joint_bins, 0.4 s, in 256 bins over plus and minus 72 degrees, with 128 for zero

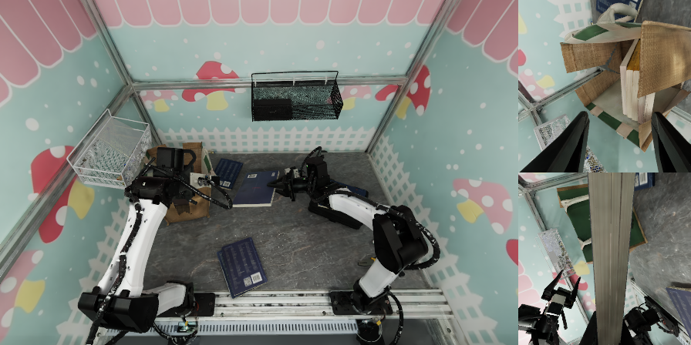R joints 24 97 64 8 -52 85, 357 -1 219, 18 94 -28, -32 -21 -92, 13. L joints -7 72 83 -59 -7 83, 328 288 302, 67 6 -74, -74 -4 -68, 56. Camera -129 47 890, 64 0 -77, -1 -100 0

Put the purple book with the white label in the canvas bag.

128 129 129 129 130 129 0 73 111 114 135 93 100 154
